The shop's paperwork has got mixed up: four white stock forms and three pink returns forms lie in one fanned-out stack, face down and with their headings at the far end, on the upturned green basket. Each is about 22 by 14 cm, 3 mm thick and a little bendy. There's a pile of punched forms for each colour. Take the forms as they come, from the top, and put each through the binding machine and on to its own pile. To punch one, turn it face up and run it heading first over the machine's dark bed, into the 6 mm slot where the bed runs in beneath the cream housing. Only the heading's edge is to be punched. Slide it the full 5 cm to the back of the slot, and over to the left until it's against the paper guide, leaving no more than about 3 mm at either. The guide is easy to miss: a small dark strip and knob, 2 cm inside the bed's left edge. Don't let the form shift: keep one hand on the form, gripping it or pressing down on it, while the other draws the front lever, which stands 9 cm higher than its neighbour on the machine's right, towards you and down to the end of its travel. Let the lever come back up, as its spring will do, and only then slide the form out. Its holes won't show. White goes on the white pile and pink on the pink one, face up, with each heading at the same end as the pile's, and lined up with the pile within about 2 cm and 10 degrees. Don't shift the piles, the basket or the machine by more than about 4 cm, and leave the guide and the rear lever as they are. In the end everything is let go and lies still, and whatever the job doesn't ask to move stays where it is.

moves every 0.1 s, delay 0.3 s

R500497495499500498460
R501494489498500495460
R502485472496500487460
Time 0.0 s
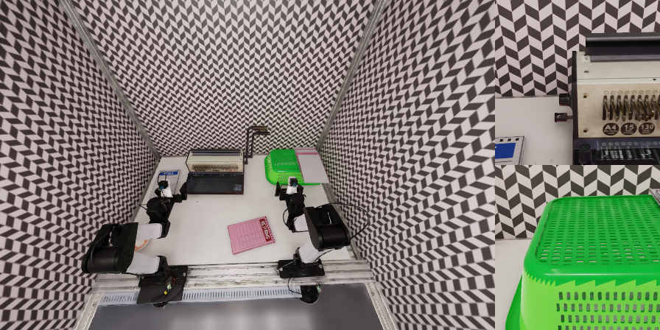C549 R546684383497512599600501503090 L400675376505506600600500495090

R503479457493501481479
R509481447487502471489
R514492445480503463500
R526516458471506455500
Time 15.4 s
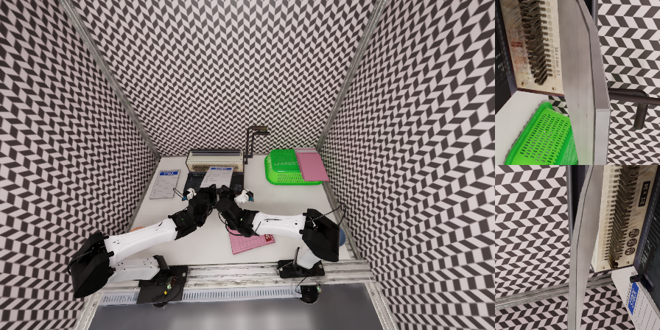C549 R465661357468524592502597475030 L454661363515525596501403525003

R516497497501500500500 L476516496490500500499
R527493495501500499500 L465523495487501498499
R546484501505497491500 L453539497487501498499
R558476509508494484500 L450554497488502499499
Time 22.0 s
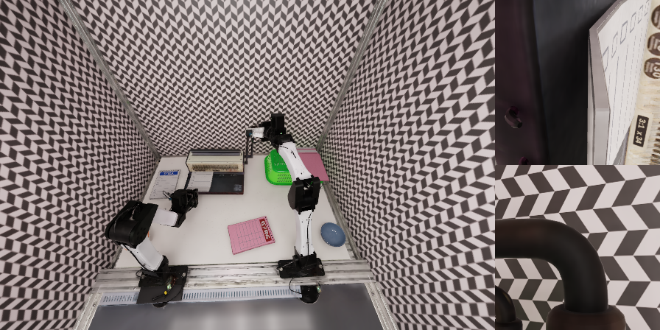C549 R507634441453533582500407537024 L419703383513542590500410543003

L496495504
L496495504
R500500493500500499500 L496495504
R499501486499500499500 L496495504
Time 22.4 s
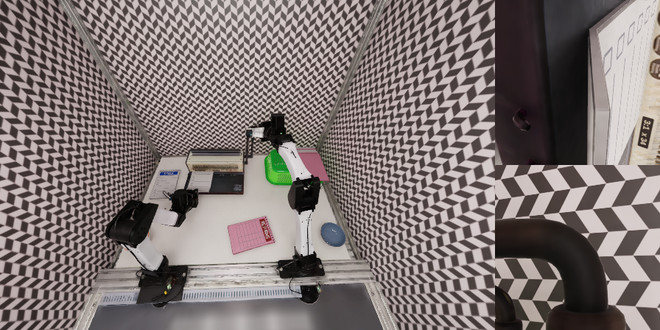C549 R507634441453533582500407537024 L419703383513543589500410544003

R500504462495500499500 L496495504
R501508440490501498500 L496495504
R502517415484501498500 L496495504
R502527404480501498500 L496495504
R501543401479502498500 L496495504
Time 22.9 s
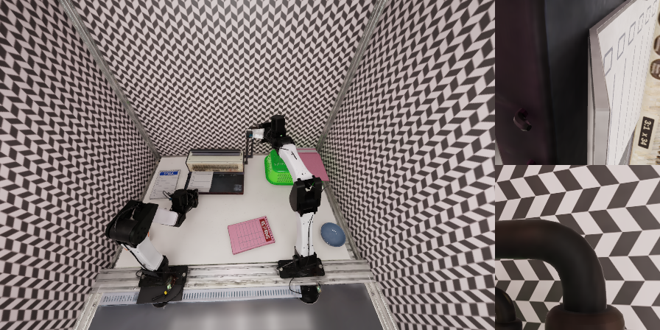C549 R507634434452531582501407535024 L419703383513543589500410544003

R500554404479502498500 L496495504
R501568411481502498511 L496495504
R500578417483502498511 L496495504
R500588429488502498507 L496495504
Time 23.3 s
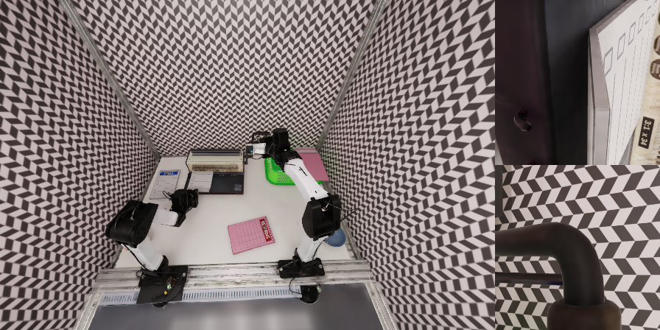C549 R506640405452540578500411546024 L419703383513543589500410544003

R500593440492503498500 L496495504
R501594454495503497500 L496495504
R502591464497503497500 L496495504
R503581476499503497500 L496495504
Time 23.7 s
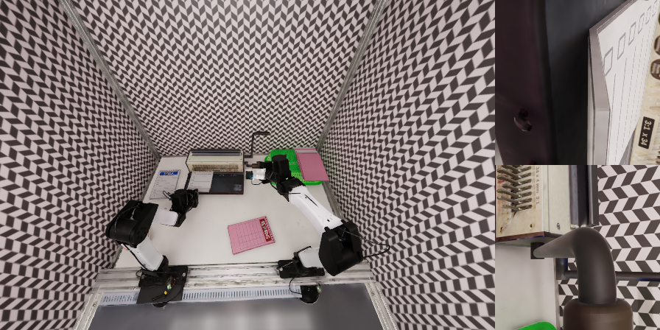C549 R505659382451543576501413550035 L419703383513543589500410544003

R503572483501504498500 L496495504
R504563490501504498500 L496494504
R504557491501503498500 L496494504
R504547494500503498500 L496494504
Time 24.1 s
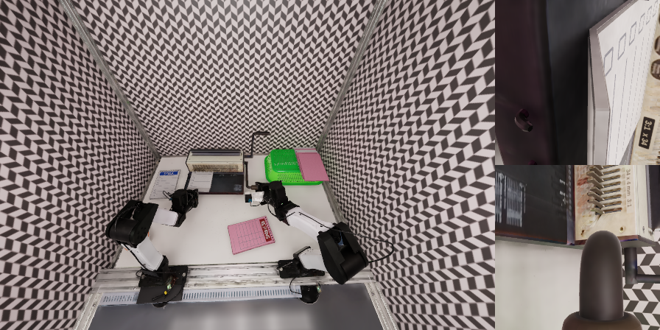C549 R504681373451542576500412548035 L419704383513544589500410544003

R505541495500503497500 L496494504
R505537495499503497500 L496494504
R505537493497502496500 L496494504
R506535492495502495500 L496494504
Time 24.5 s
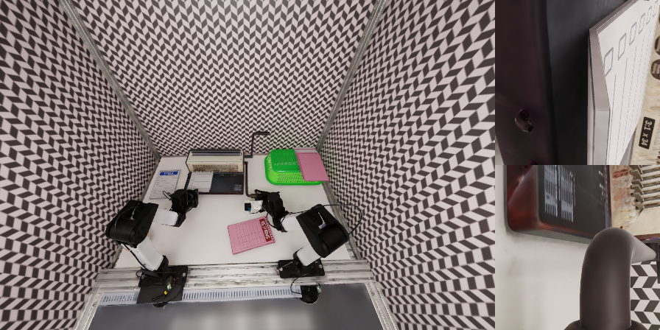C549 R504696372451536579502409542035 L419704383513544589500410544003

R506531491494502495500 L496495504
R506527491493502495500 L496494504
R506526491491501495500 L496494504
R505527490490501495500 L496494504
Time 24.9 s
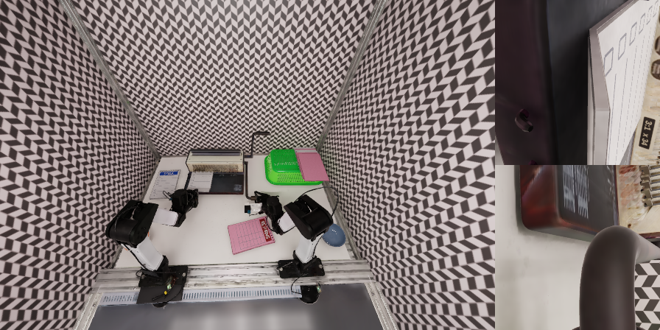C549 R504700373451532581503408539035 L419704383513544589500410544003

R505527490490501494500 L496494504
R506527490490501494500 L496494504
R505527490490501494500 L496494504
R505527490490501494500 L496494504
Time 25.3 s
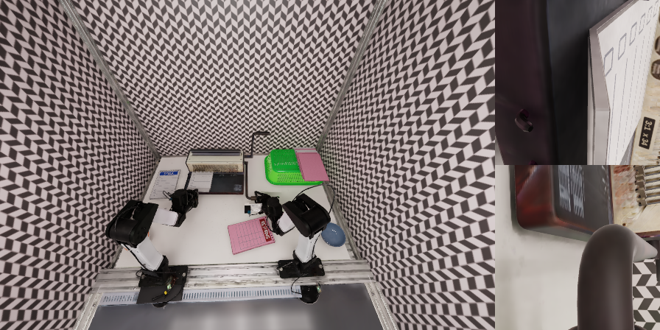C549 R504700373452530582503407537035 L419704383513544589500410544003

R505527490490501495500 L496494504
R506520490489501495510 L496494504
R506513489488501495510 L496494504
R506489491487501495506 L496494503
R506469493486501495500 L496494504
R508453498482501495500 L496494504
R509450500477500494500 L496494504
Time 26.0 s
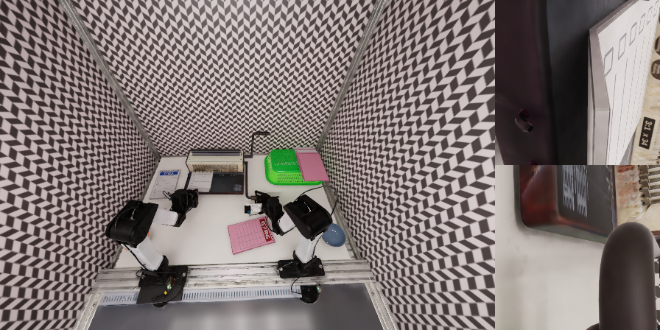C549 R504697373452532582503408538045 L419704383513544589500410544003

R516458505473499493500 L496494503
R522465507472498493500 L496495503
R541478506474499494500 L496494504
R555484503477500494500 L497494503
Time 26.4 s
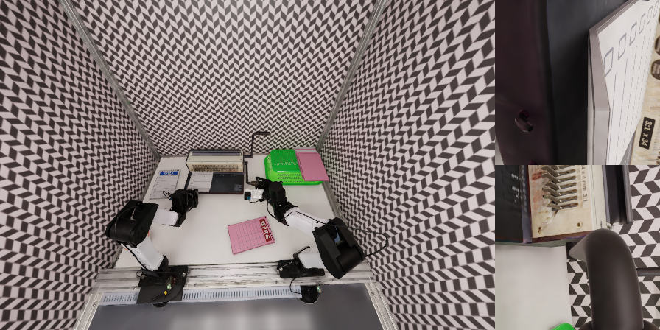C549 R505667380453532582505408539045 L419704383513544589500410544003

R569503492483507493500 L497494503
R574516482487512492500 L496494504
R576530468494522490485 L496494504
R577524463503530488485 L496494503
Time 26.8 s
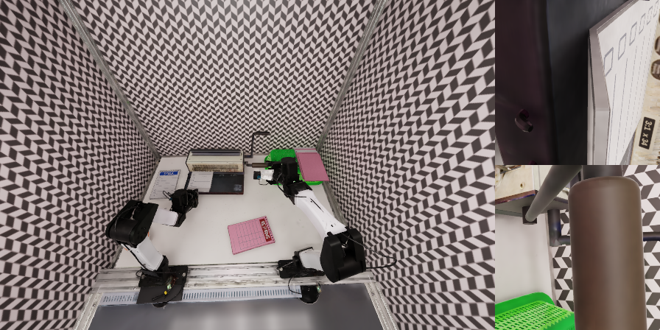C549 R519654387458542580505413549046 L419704383513544589500410544003

R580519463510538485492 L496494504
R586511471514543483500 L496495503
R587506477516544483500 L496494503
R586502480517543484500 L497494503
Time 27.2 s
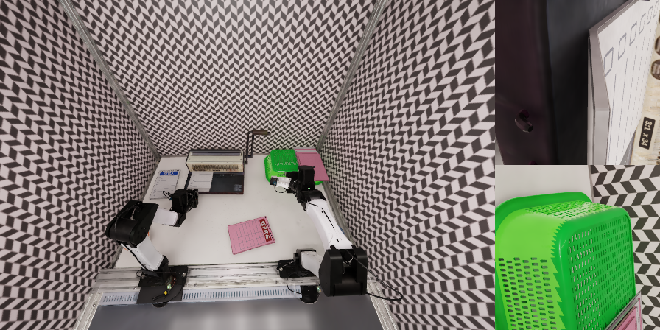C549 R546668375487554583510418556032 L419704383513544589500410544003

R567493485516535487500 L497495503
R551484490516527490500 L496494503
R530475497515517494500 L496495503
R518475500513510496500 L496495503
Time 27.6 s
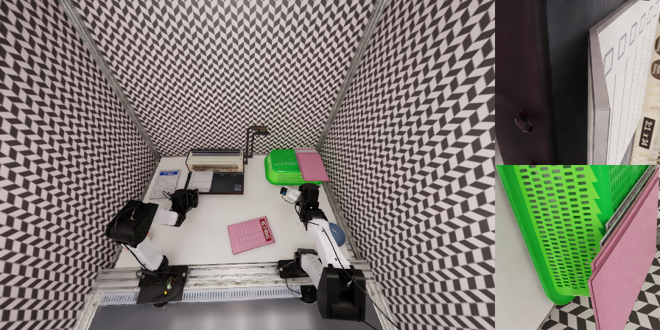C549 R567678368524550583515413547032 L419704383513544589500410544003

R511478500510506498500 L497495503
R507482500508505499500 L497494503
R506484499507504499500 L496494503
R505485499507503499500 L496494503
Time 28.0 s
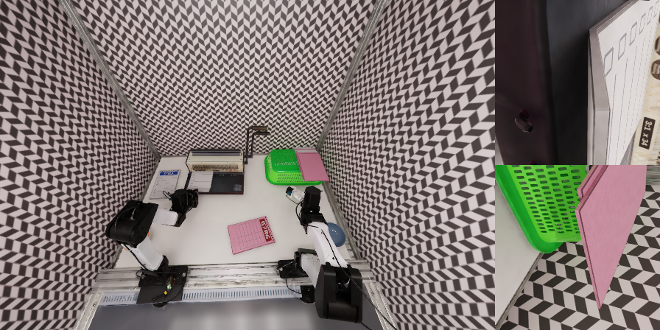C549 R575677366540542582515409539032 L419704383513544589500410544003

R504487499506503500500 L497495503
R502492500504502500500 L497495503
R502497500 L496494503
L497494503
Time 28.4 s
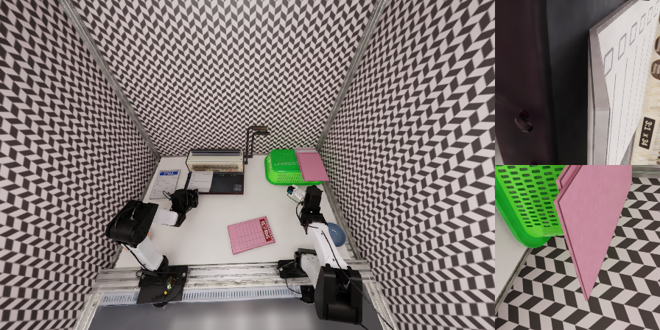C549 R577674366542538582515407535032 L419704383513544589500410544003

L497494503
L496494503
L496495503
R500505503501498499505 L498495502
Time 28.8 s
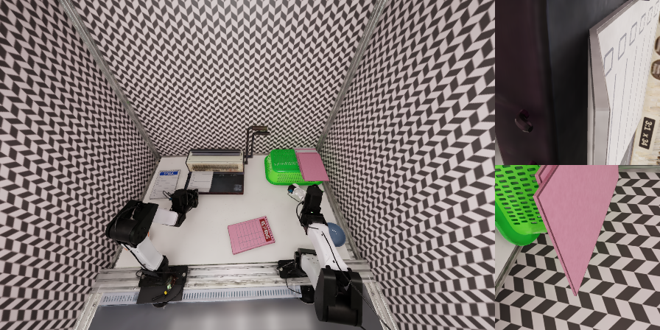C549 R577673366543535583516406532032 L419704383513544589500410544003

R501509506503497498505 L499495501502499500499
R502521515507494495500 L504495497503501499499
R501527524511490491500 L508495493503502499499
R500524533516488489500 L513493483503503499499
R498509540522486487500 L518493474504504499499
R497482544527488488500 L518492460502504500499
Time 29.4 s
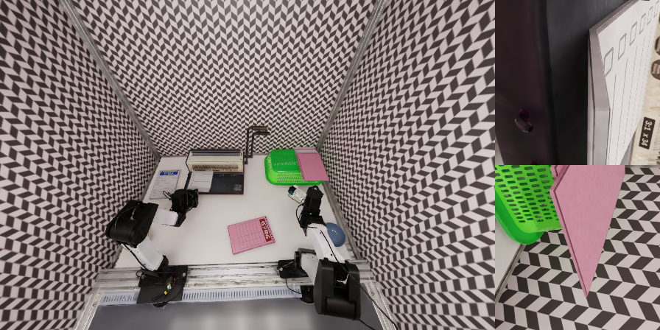C549 R579679367544534583515406531035 L419703383513543589500410544003

R496463545530490490500 L519494451501504499499
R495455541527493492500 L517483449500503499499
R496458537523495494500 L513476451
R495469528516496495500 L509460459498501499499
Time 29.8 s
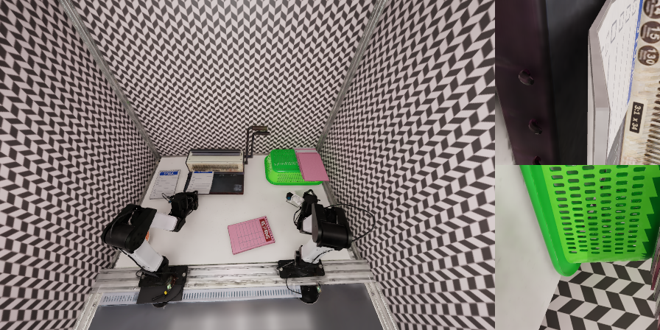C549 R581697375539529587507405529035 L421700377513539591501408539003

R495482521509496496500 L504455464495500500499
R494490515505497497500 L494456473491500502499
R494494512502497497500 L485456481490500503499
R493498509501497498500 L468467486489501503499
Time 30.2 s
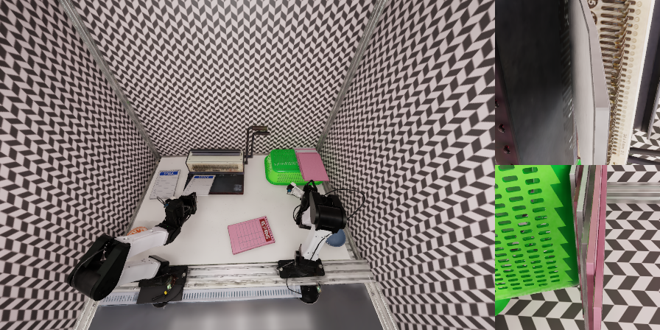C549 R582687385539509592503400509035 L423683366513530595498405530003

R493500507500497498500 L455478489489502504499
R493501507500497498500 L446491492491505503499
R493501507500497498500 L449494496494509502499
R494500506499497498500 L450499499498512501499
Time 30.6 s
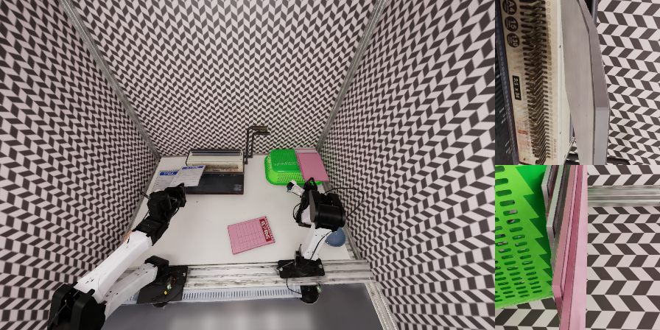C549 R582685387538506592502400505035 L412659364505526596495404526003

R495499505499497498500 L454498504502514500499
R497499503 L464498513504516500499
R498501502 L473493521507517500499
R498501501499499500465 L489487531508517501499
